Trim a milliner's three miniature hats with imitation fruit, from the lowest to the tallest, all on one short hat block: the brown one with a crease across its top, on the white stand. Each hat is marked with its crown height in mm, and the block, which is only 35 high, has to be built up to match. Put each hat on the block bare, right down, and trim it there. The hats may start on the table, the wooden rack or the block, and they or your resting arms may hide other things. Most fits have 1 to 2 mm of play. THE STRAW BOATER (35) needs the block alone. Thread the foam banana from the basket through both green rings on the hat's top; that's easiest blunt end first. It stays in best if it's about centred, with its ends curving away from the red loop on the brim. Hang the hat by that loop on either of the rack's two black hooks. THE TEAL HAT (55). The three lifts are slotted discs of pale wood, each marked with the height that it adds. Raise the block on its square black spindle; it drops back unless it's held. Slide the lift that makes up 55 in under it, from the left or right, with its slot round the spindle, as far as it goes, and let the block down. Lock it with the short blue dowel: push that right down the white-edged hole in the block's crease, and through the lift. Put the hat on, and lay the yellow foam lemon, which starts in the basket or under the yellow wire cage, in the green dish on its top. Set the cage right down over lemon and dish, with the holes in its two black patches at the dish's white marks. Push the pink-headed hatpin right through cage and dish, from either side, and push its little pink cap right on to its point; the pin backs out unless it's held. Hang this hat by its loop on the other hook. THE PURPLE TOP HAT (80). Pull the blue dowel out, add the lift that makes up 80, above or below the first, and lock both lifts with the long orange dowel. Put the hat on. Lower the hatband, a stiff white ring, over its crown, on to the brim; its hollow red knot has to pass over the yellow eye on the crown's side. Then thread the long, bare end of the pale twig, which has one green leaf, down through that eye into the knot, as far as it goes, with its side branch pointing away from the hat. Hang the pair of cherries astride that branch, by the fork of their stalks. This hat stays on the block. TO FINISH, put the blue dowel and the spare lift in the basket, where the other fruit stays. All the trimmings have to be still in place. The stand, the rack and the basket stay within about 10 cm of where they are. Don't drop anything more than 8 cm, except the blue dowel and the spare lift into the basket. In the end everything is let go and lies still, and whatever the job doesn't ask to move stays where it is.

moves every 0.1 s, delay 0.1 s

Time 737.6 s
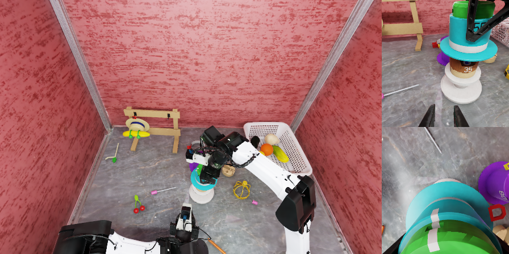C546 R516677359468594509529501596077 L499686326513522597599501486017

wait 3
R499503500
R498507501
R497511501
R497515501
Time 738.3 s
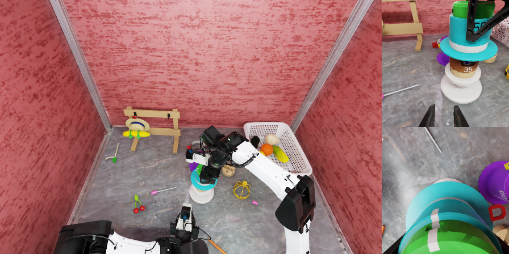C546 R516677359468594508529501596077 L499686326513522597599501486017

R498518500
R498518500
R498520500
R498522500
